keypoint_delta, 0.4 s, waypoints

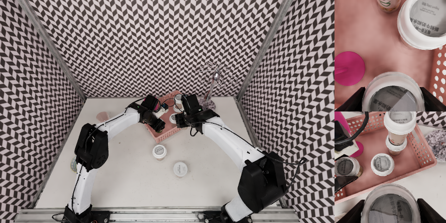R 84 612 457, -14 78 61, 97 -1 23, 72. L -59 725 507, 34 88 33, 68 1 -73, 72. Camera 793, -1 77 64, 100 1 0

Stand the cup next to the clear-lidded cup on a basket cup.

R492495537488505473471505498 L498502494507502487489501508
